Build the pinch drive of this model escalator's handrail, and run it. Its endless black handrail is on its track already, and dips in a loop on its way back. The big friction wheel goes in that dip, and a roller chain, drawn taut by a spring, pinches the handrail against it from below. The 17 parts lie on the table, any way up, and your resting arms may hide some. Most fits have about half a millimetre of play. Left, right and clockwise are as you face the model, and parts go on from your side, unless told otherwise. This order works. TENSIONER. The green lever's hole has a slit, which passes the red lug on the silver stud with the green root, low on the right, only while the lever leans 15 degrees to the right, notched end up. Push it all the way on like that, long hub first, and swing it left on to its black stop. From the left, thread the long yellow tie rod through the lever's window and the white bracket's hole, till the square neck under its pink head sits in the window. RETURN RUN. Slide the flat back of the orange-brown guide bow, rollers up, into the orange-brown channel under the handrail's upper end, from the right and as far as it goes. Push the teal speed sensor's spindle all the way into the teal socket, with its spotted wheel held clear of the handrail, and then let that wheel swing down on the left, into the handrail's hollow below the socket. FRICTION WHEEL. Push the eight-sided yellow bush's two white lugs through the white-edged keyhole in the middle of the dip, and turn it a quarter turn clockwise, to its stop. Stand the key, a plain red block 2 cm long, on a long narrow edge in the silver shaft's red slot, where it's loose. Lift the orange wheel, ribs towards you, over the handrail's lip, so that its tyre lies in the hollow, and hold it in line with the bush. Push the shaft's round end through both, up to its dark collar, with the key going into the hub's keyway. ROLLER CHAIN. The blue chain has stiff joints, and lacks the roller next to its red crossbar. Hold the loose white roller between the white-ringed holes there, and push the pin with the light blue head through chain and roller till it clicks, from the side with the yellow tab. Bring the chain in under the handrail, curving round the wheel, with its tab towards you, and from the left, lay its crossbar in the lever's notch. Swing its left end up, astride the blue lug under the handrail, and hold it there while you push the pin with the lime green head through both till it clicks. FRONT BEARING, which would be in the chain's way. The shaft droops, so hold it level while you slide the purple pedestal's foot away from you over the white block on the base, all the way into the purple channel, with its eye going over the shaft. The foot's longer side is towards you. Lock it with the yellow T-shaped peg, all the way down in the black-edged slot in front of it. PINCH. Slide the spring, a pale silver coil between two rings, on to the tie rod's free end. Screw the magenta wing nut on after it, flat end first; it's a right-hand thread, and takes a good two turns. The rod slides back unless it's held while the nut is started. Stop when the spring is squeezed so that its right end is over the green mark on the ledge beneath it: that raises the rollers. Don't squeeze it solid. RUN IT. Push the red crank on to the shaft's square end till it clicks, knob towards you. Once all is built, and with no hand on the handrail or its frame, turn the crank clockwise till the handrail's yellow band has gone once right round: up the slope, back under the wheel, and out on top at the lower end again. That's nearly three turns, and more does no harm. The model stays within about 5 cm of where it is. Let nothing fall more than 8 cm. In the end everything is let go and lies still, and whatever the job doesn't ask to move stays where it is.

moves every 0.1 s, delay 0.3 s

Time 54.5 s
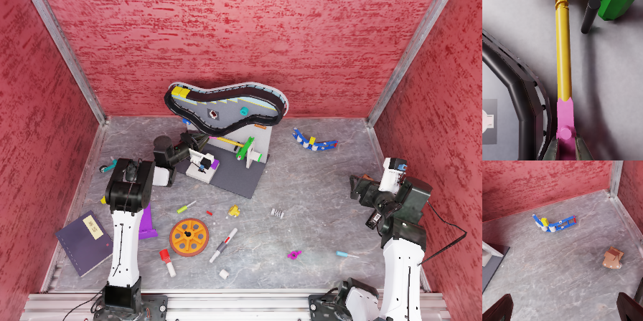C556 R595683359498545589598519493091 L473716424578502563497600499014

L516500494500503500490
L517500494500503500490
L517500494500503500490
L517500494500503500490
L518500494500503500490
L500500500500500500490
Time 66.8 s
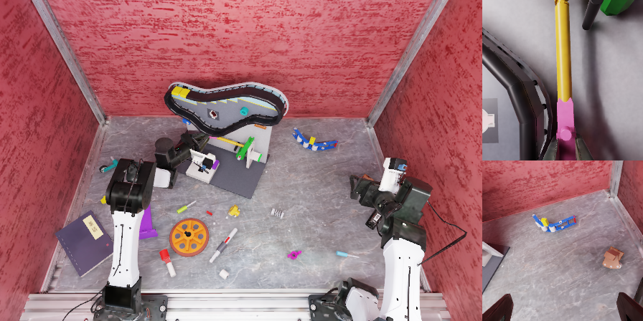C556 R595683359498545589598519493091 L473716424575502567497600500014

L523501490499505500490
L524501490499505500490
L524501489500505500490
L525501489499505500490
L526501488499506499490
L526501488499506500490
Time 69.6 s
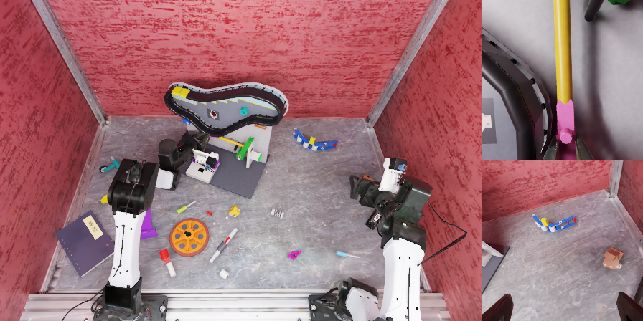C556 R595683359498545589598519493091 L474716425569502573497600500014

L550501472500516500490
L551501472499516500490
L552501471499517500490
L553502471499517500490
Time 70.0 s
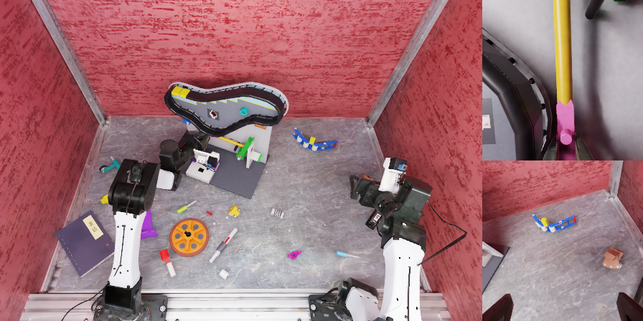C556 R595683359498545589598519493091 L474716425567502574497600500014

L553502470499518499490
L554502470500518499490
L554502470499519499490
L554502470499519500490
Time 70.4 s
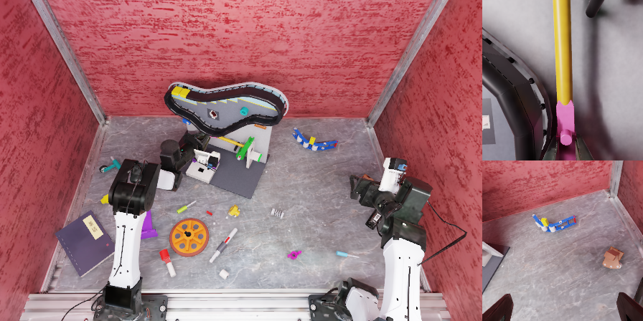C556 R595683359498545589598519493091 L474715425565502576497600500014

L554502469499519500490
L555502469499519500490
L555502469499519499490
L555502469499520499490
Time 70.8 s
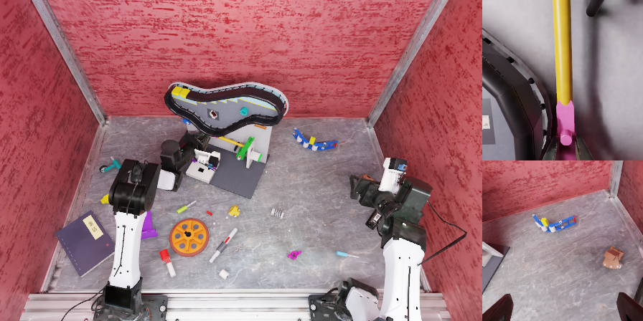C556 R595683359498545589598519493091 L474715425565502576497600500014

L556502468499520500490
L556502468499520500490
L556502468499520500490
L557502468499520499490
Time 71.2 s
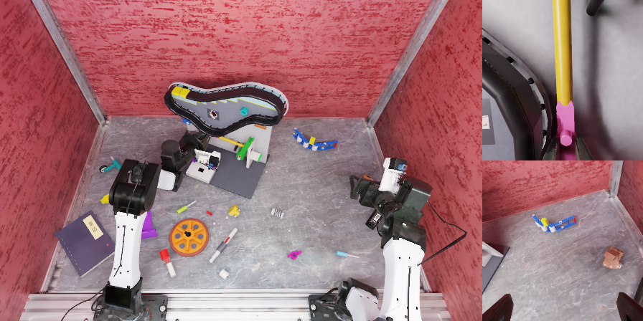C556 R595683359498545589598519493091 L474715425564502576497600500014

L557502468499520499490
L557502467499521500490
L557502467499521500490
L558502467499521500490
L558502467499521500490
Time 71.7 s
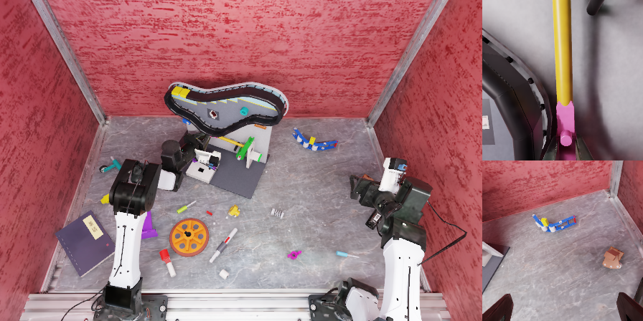C556 R595683359498545589598519493091 L474715426564502577497600500014

L558502467499521500490
L558502467499521500490
L559502466499521500490
L559502466499521500490
L559502466499521500490
L560502466499521500490
L560502465499522499490
L560502465499522499490
L561502465499522500490
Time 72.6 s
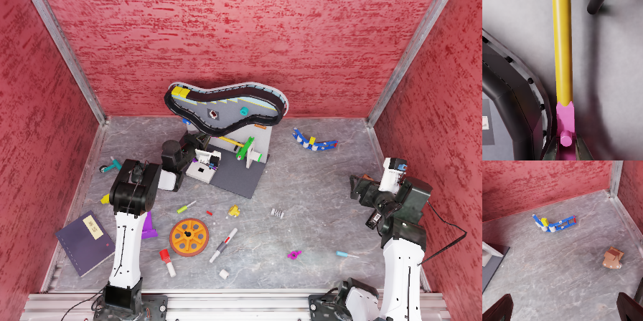C556 R595683359498545589598519493091 L474715426563502577497600500014

L561502465499522499490
L562502464499522499490
L563502464499522500490
L563502464499523500490
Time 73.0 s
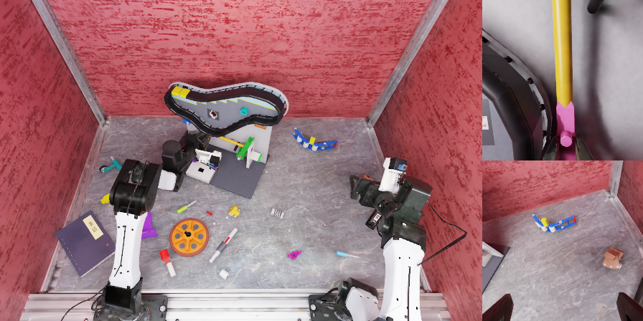C556 R595683359498545589598519493091 L474715426563502578497600500014

L562502464499523500490
L562502463499523500490
L562502463499523500490
L562502463499524500490
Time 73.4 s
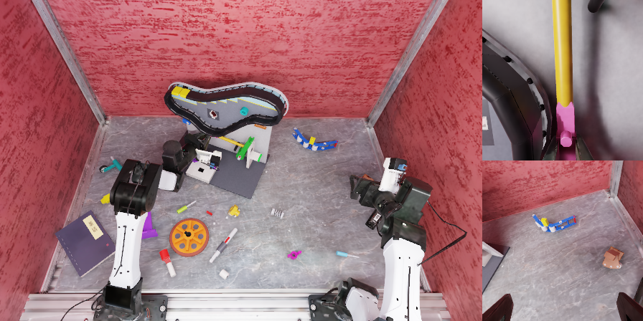C556 R595683359498545589598519493091 L474715426562502578497600500014

L562502464499524500490
L562502464499524500490
L562502463499524500490
L562502463499524500490
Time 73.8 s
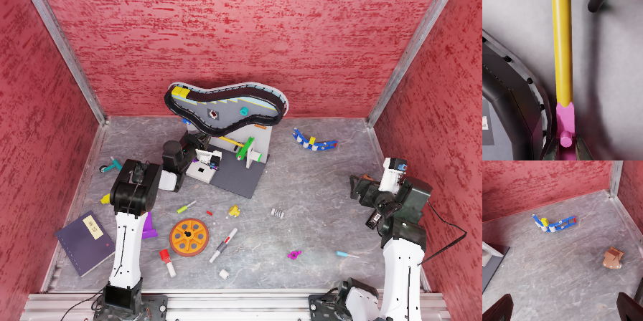C556 R595683359498545589598519493091 L474715426562502579497600500014

L562502463499524500490
L562502464499524500490
L562502463499524500490
L562502463499524500490
L500500500500500500490
hold
L503500499
L504500498
L505500495
L506500493499500500490
L507500490
L508499488499500499490
L509499489
L510499490
L510500491501504499490
L510500491501504499490
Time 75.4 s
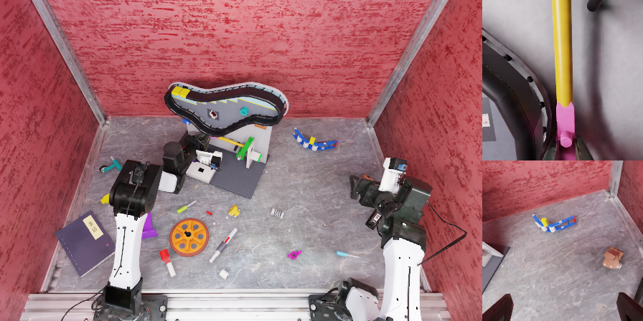C556 R595683359498545589598519493091 L473716425558503581497600498014

L510501491500505499490
L511502491500505499490
L511503492500505499490
L512503492500505499490
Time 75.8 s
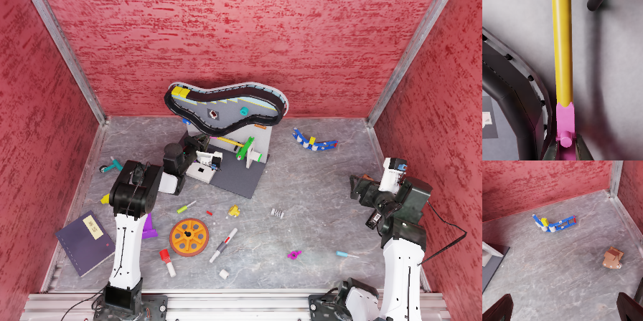C556 R595683359498545589598519493091 L473715424557503582497600499014

L512504493500506499490
L512504494500506499490
L513504495500506499490
L513503495500506499490
L514502496500506499490
L514501496500506499490
L514501496500506499490
L514500495500506499490
L514499495500506499490
L513499494500506499490
L513499494500505499490
L510500495500505499490
L507500496500504499490
L504500497500503499490
L502501498
L501501498500502499490
L505501497
L508501496
L510501495500503499490
L510501495500503499490
L512501494500503499490
L513501494500503499490
L514501493500503499490
L515501493500503499490
L515501493500503499490
L516501493500503499490
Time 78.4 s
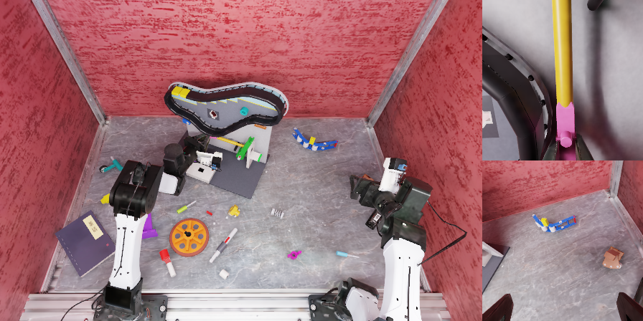C556 R595683359498545589598519493091 L473715424557503582497600499014

L517501493500504499490
L517501492499504499490
L518501492499504499490
L518501492499505499490
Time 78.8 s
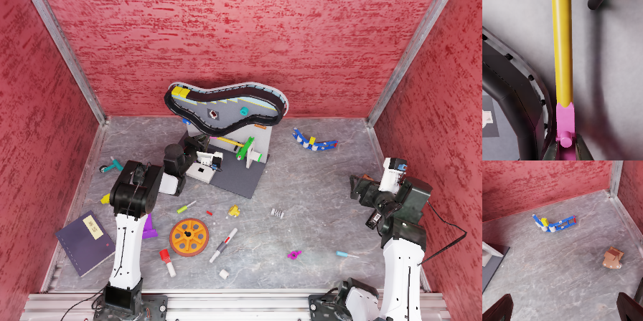C556 R595683359498545589598519493091 L473715424556502583497600499014

L518501492500505499490
L519501492500505499490
L519501492500505499490
L519501491500505499490
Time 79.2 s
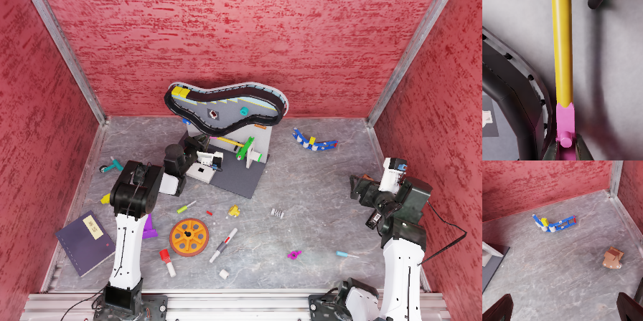C556 R595683359498545589598519493091 L473716424555502583497600499014

L520501491500505499490
L520501491500505499490
L520501491500506499490
L521501491500506500490
L521501491500506500490
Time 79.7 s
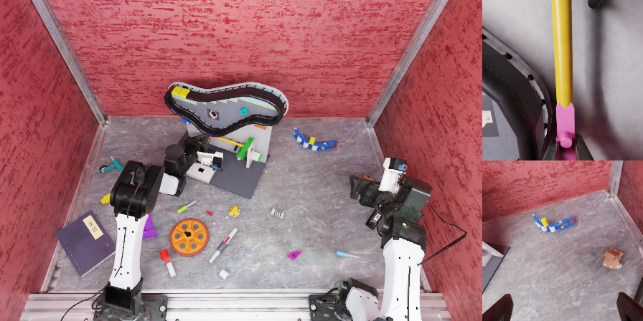C556 R595683359498545589598519493091 L473716424555502584497600499014

L521501491500506499490
L522501490500506499490
L522501490500506500490
L522501490500506499490
L522501490500507500490
L523501490500507500490
L523501489499507500490
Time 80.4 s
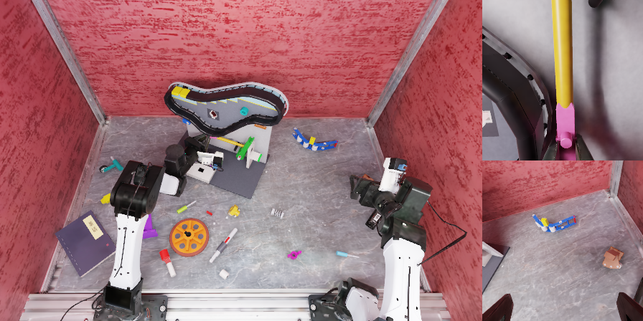C556 R595683359498545589598519493091 L473716424554502584497600499014

L523501489499507500490
L524501489499507500490
L524501489500507499490
L524501489500507499490
L525501489500508500490
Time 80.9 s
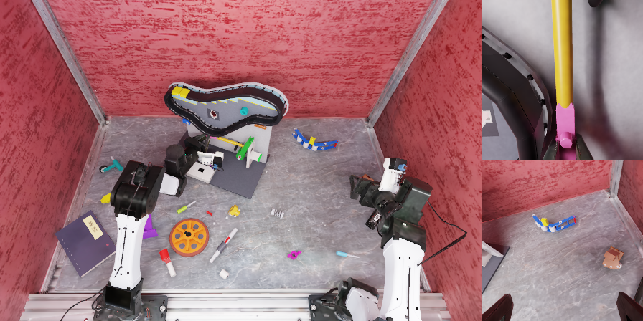C556 R595683359498545589598519493091 L473716424553502585497600499014

L525501489500508500490
L526501488500508500490
L527501488500508500490
L527501488500508500490
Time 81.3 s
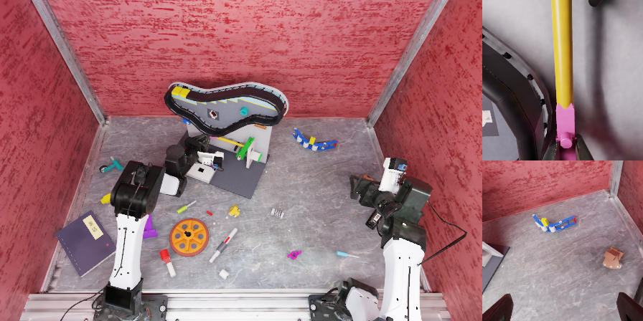C556 R595683359498545589598519493091 L473716424553502585497600499014

L527501488500508500490
L527501488500508500490
L523501489499508499490
L523501489499508500490
L523501489499508500490
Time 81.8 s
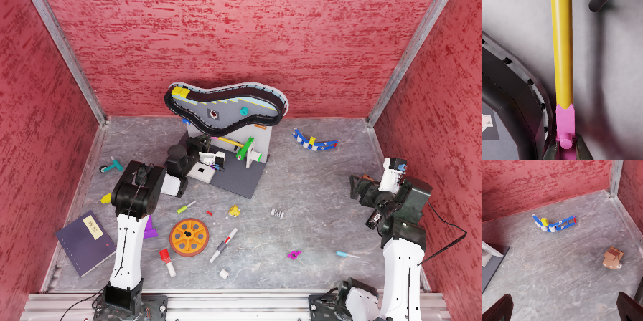C556 R595683359498545589598519493091 L474715424553502585497600499014

L523502489499508500490
L523501489499508499490
L524501488499508499490
L525501488500508500490
L527502487499508500490
L528501487499508500490
L531501486499509499490
L533501485500509499490
L536501484500509499490
L538501483500510499490
L539501482500511500490
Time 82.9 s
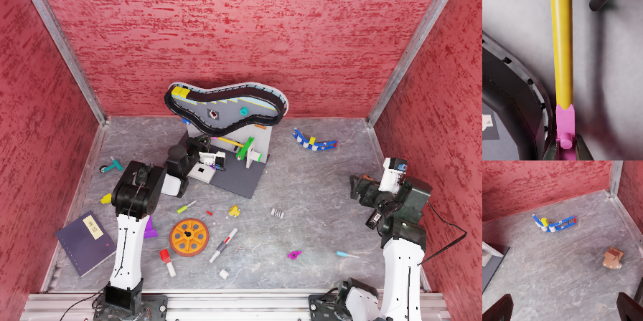C556 R595683359498545589598519493091 L474715424552502586497600499014

L541501481500512500490
L544501479500512500490
L545501479500513500490
L547501478500514500490
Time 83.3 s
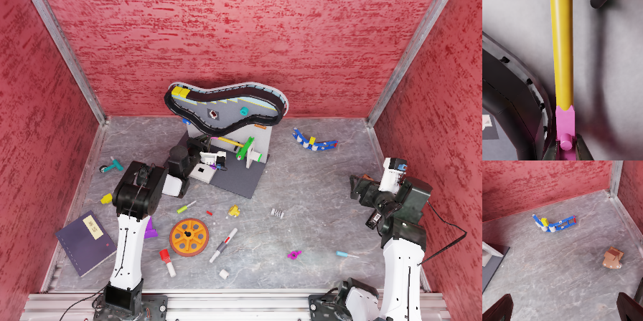C556 R595683359498545589598519493091 L474716424549502587497600499014

L548501477500515500490
L549501477500516500490
L550501476500516500490
L551501476499517500490
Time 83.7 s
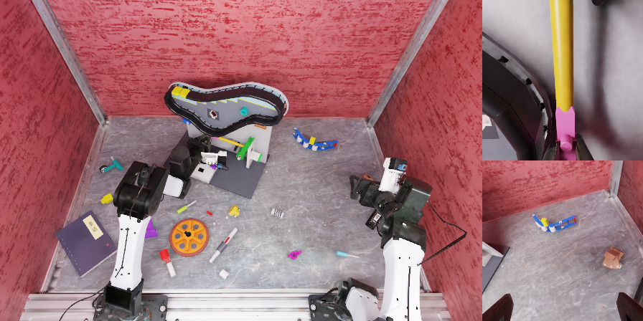C556 R595683359498545589598519493091 L474715424547502588497600499014

L552501475499517500490
L553501475500518500490
L553501475500518500490
L554501475500519500490
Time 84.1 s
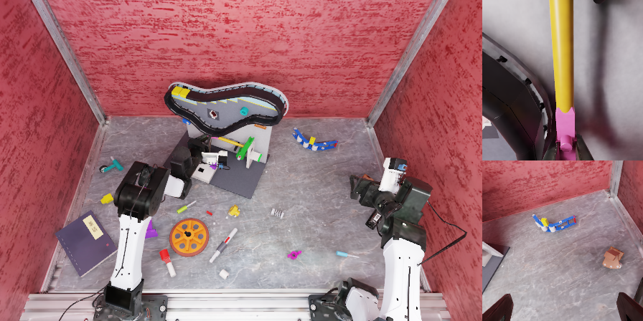C556 R595683359498545589598519493091 L474715424545502589497600499014

L554501475500519500490
L555501474499520500490
L555501474499520500490
L555501474499520500490
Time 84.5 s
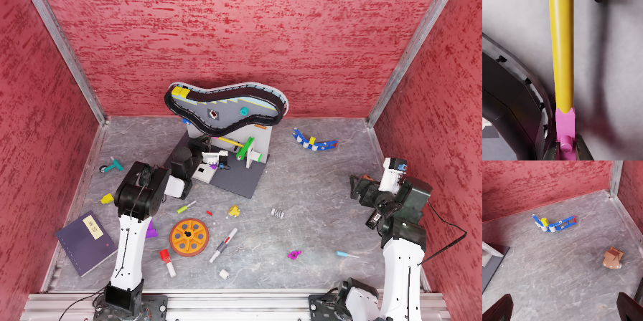C556 R595683359498545589598519493091 L474715424543502590497600499014

L555501474500520500490
L556501474500520500490
L556501474500520500490
L556501473500520500490
L557501473499520500490
L557501473499520500490
L557501473500521500490
L558502473500521500490
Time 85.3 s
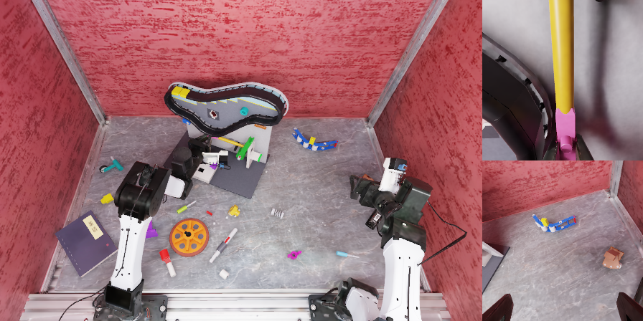C556 R595683359498545589598519493091 L474715424543502590497600499014

L558501473500521500490
L558501472500521500490
L558501472499521500490
L559501472499521500490
L559502472499521500490
L560502472500522500490
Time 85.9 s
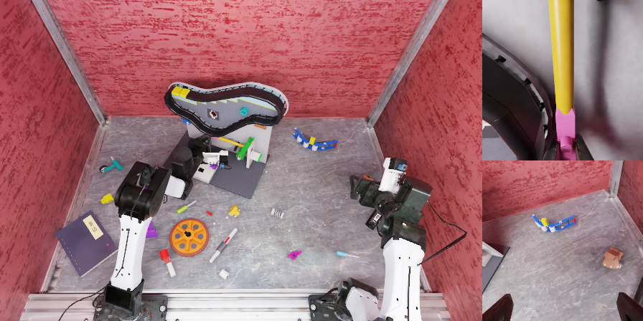C556 R595683359498545589598519493091 L474715424542502591497600499014

L560502472500522500490
L560501472500522500490
L561501472500522500490
L561501471500522500490
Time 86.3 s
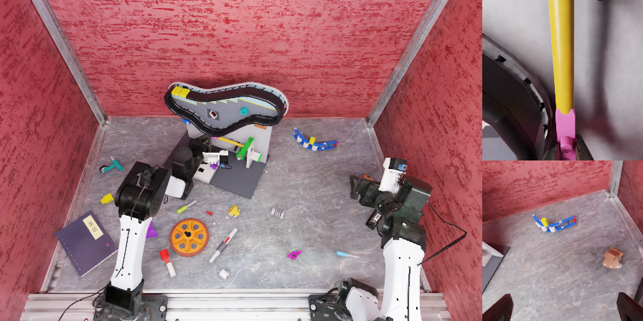C556 R595683359498545589598519493091 L474715424542502591497600499014

L561502471500522500490
L562501471500522500490
L563502471499522500490
L563501470500523500490
L564502470499523500490
L566502469499523500490
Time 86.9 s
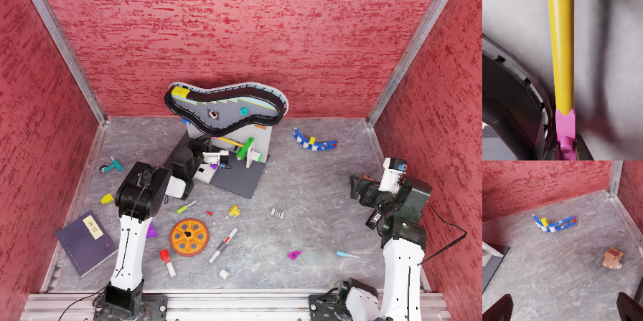C556 R595683359498545589598519493091 L474715424541502591497600499014

L565501469500523500490
L567502469500524500490
L567502468499524500490
L567502468499524500490
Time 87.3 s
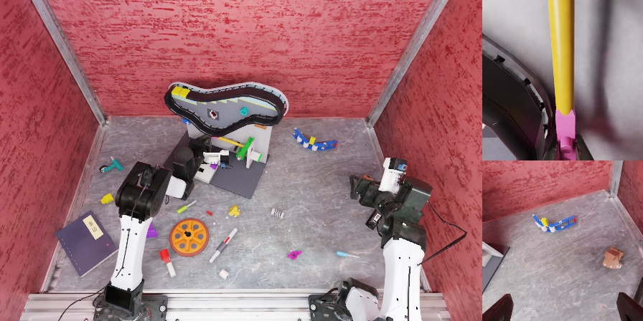C556 R595683359498545589598519493091 L474715424540502592497600499014

L567502469500525500490
L567501469500525500490
L567501468500525500490
L567502468499525500490
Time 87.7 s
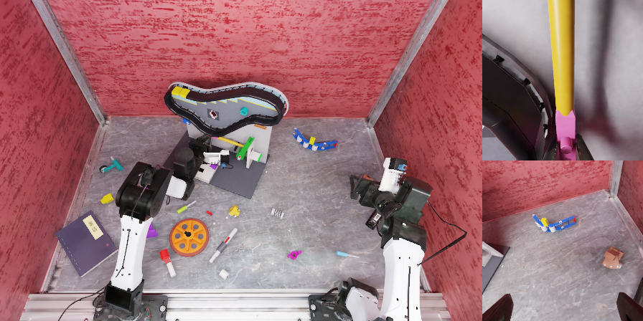C556 R595683359498545589598519493091 L474715424539502592497600499014

L567502469500525500490
L567502469500525500490
L567502469500525500490
L567501468500525500490
L567502469500525500490
L567501469500525500490
L567502469499525500490
L500500500500500500490
hold
L503500499
L504500498
L506500496
L509499495500503500490
L511499493500504499490
L511499493500504499490
L511499493500504499490
L511499492500505499490
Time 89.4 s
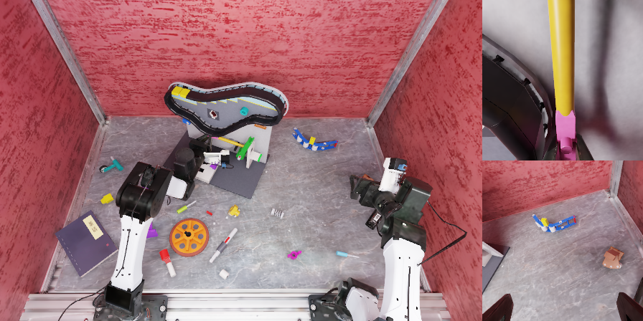C556 R595683359498545589598519493091 L474715424538502592497600499014

L511500492500505499490
L511501492500505499490
L511502492500505499490
L511503493500506499490
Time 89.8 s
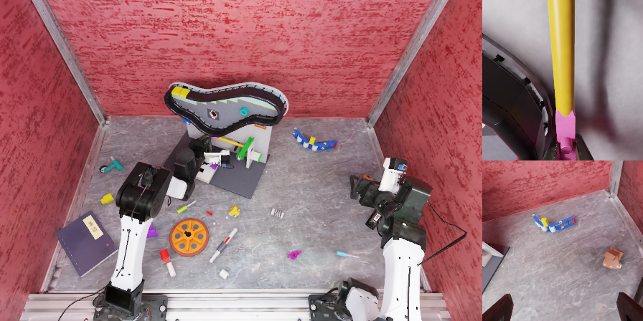C556 R595683359498545589598519493091 L474715424537503593497600499014

L512503494500506499490
L513504495500506499490
L513504495500506499490
L513504496500506499490
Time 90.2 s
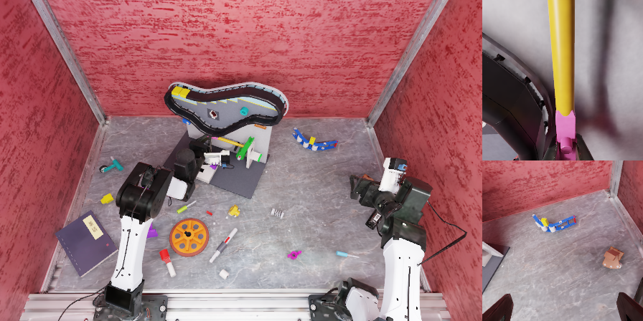C556 R595683359498545589598519493091 L474715423536502593497600499014

L514503497500506499490
L514502497500506499490
L514501498500506499490
L514501498500506499490
L514500497500506499490
L514499497500506499490
L514499496500506499490
L514499495500506499490
L511499496500505499490
L508500497500504499490
L505500498500504499490
L503501499500503499490
L501501500
L504501499
L507501497500503499490
L510501496500503499490
L510501496500503499490
L511501496500503499490
L512501495500503499490
L513501495500503499490
L513501495500504499490
L514501495500504499490
L514501495500504499490
L514501495500504499490
L515501494500504499490
L515501494500504499490
L515501494500504499490
L516501494500504499490
L516501494500504499490
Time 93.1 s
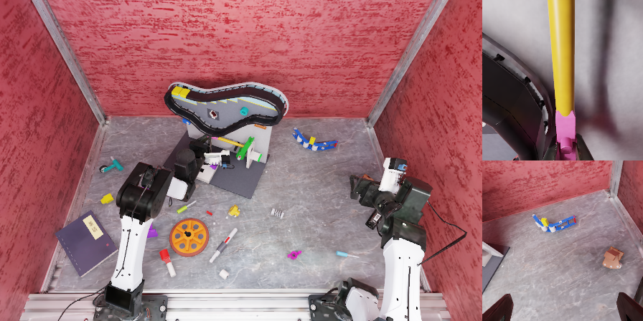C556 R595683359498545589598519493091 L474715423536502593497600499014

L516501494500505499490
L517501494500505499490
L517501494500505500490
L517501494500505499490
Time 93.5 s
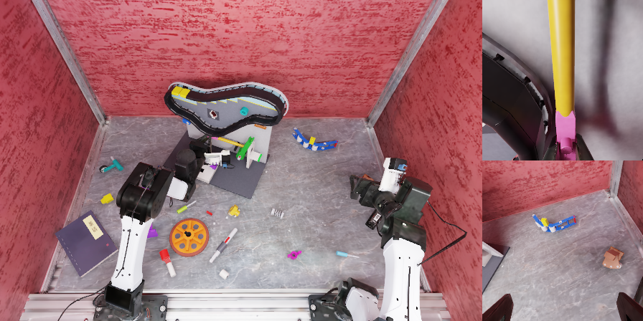C556 R595683359498545589598519493091 L474715423535502594497600499014

L518501493500505499490
L518501493500505499490
L518501493500505499490
L519501493500506500490
L519501493500506500490
L519501493500506500490
L520501493500506500490
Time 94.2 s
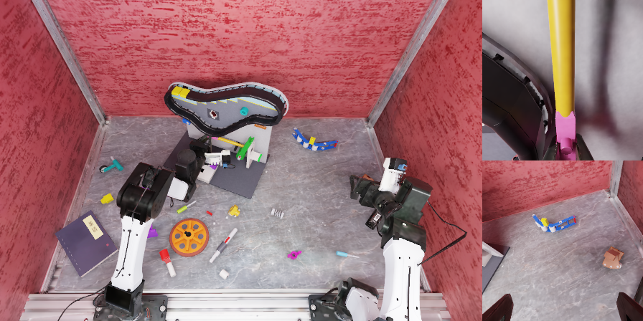C556 R595683359498545589598519493091 L474715423534502594497600499014

L520501492500506500490
L520501492500506500490
L521501492500506500490
L521501492500507500490
L522501492500507500490
L522501492500507500490
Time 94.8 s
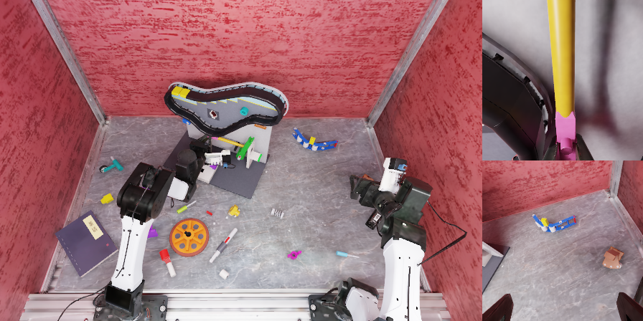C556 R595683359498545589598519493091 L474715423534502594497600499014

L523501492500507500490
L524501491500507500490
L524501491500507500490
L525501490500508500490
L526501490500508500490
L525501490500508500490
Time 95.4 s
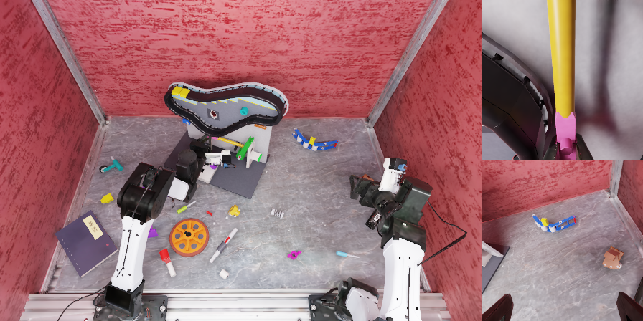C556 R595683359498545589598519493091 L474715423533502594497600499014

L525501491500508500490
L525501491500509500490
L525501491500509500490
L526501491500509500490
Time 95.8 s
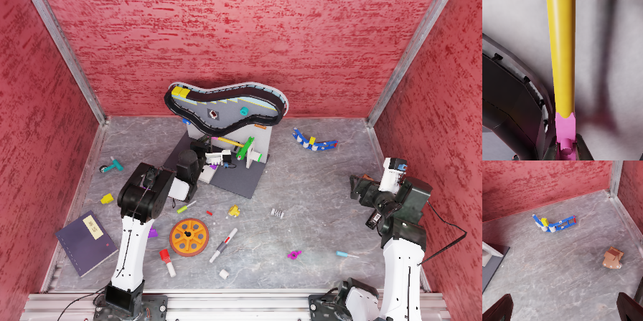C556 R595683359498545589598519493091 L474715423532502595497600499014

L526501490500509500490
L525501491500509500490
L527501490500509500490
L529501489500509500490
L531501488500509500490
L533501487500509500490
L536501486500510500490
L538501485500510500490
L539501485500511500490
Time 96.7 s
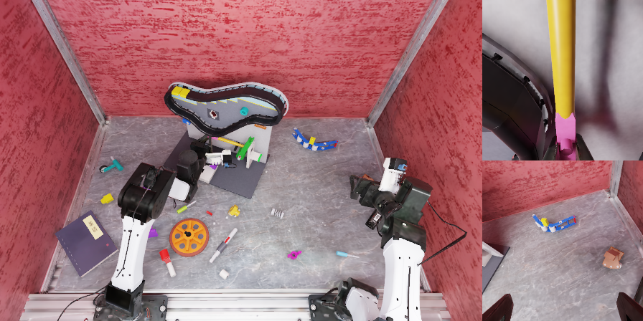C556 R595683359498545589598519493091 L474715423531502595497600499014

L542501484500512500490
L544501483500513500490
L546501483500514500490
L548501482500515500490
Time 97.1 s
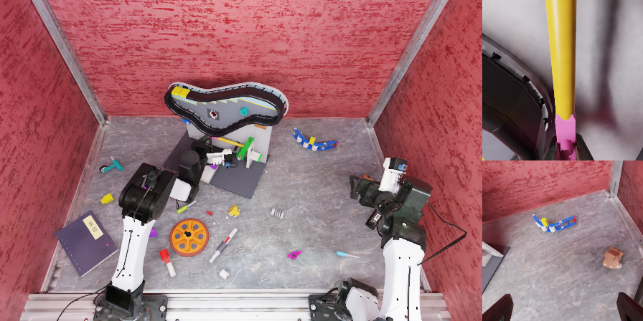C556 R595683359498545589598519493091 L474715423527502596497600499014

L550501482500516500490
L551501481500516499490
L552501481500517499490
L553502481500518499490
